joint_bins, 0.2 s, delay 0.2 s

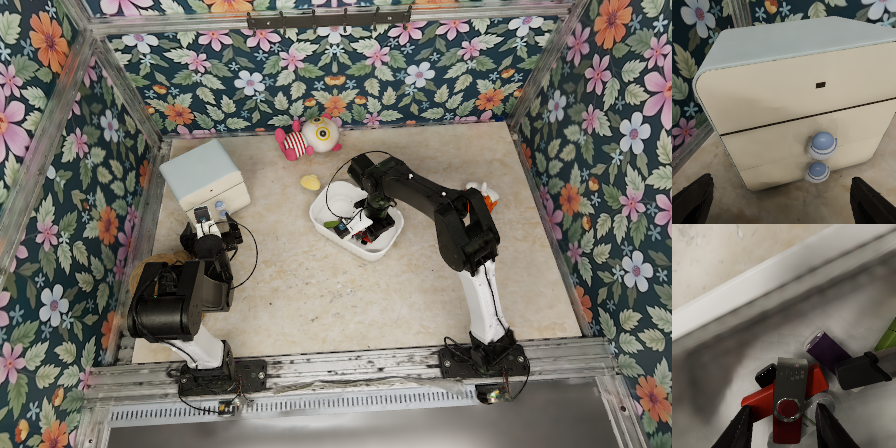R joints 31 126 100 -63 -9 -87, 352 -66 34, -9 13 -99, 88 47 -2, 40. L joints -1 93 14 65 -18 -1, 371 351 101, 93 29 -23, 28 -96 -8, 92. Camera -151 41 994, 49 -2 -87, -6 -100 -1

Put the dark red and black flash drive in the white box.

125 119 127 126 122 150 111 128 128 128 128 128 128 255
